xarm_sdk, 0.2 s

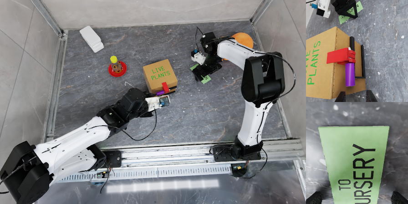R 397 -223 13, 0 0 -100, 50 -86 0, 86. L 234 43 135, 52 -60 -62, -84 -23 -49, 23. Camera -21 53 804, 34 0 -94, -5 -100 -2
right.set_servo_cartesian([396.6, -223.0, 13.0, 180.0, 0.3, 30.3])
right.set_gripper_position(775)
left.set_servo_cartesian([233.8, 42.9, 135.4, -141.6, -38.2, -101.1])
left.set_gripper_position(206)

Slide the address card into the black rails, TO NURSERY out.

right.set_servo_cartesian([395.8, -222.7, 11.0, 180.0, 0.2, 30.8])
right.set_gripper_position(395)
left.set_servo_cartesian([233.7, 42.9, 135.4, -141.7, -38.2, -101.0])
left.set_gripper_position(200)
